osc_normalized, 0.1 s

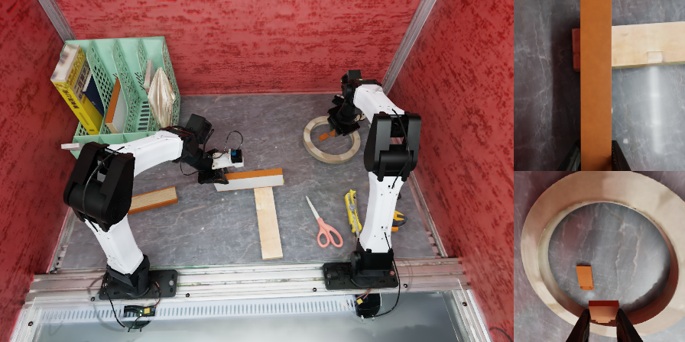R 479 -315 74, 21 5 -98, -88 -43 -21, 20. L 302 72 73, -1 -53 -85, -100 0 1, 22. Camera -164 -1 848, 53 -3 -85, -4 -100 1

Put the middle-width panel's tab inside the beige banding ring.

[0.025, -0.031, -0.029, -0.021, -0.003, 0.017, 0.63, 0.000, 0.000, 0.000, 0.000, 0.000, 0.000, 1.00]
